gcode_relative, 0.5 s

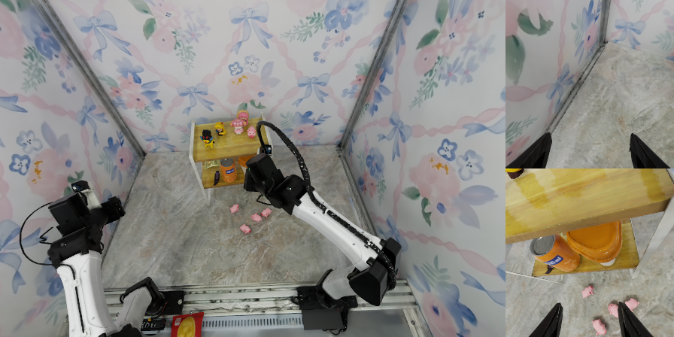R 336 -71 298, 73 27 -62, 9 -95 -30, 51. L 252 433 280, 75 34 -57, 42 -91 0, 77. Camera -100 -71 892, 62 1 -78, -3 -100 -3

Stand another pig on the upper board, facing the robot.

T1 G91 G1 X-20.5 Y-8.7 Z-57.3 A-2.4 B8.9 C-6.5 S51.1
T2 G91 G1 X0.0 Y0.0 Z0.0 A0.0 B0.0 C0.0 S76.6
